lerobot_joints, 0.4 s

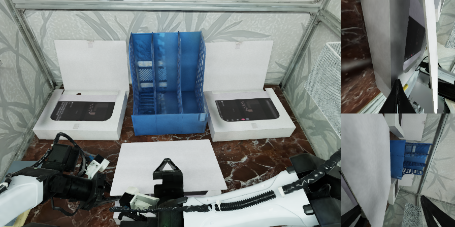R joints 91 98 64 -52 72 -7, 158 -1 173, 95 2 -31, 31 6 95, 94. L joints -7 59 19 -32 49 -24, 145 151 71, 8 -78 -62, 9 -61 79, 0. Camera -117 -1 707, 68 -1 -73, 0 -100 1
{"right_j1.pos": 91.0, "right_j2.pos": 98.2, "right_j3.pos": 64.0, "right_j4.pos": -51.8, "right_j5.pos": 72.4, "right_j6.pos": -6.8, "right_grip.pos": 100, "left_j1.pos": -7.3, "left_j2.pos": 58.5, "left_j3.pos": 19.3, "left_j4.pos": -32.0, "left_j5.pos": 48.7, "left_j6.pos": -24.4, "left_grip.pos": 0}

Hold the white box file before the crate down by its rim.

{"right_j1.pos": 91.2, "right_j2.pos": 98.0, "right_j3.pos": 63.7, "right_j4.pos": -49.6, "right_j5.pos": 71.9, "right_j6.pos": -7.6, "right_grip.pos": 100, "left_j1.pos": -7.4, "left_j2.pos": 59.3, "left_j3.pos": 19.1, "left_j4.pos": -31.0, "left_j5.pos": 46.3, "left_j6.pos": -24.8, "left_grip.pos": 0}
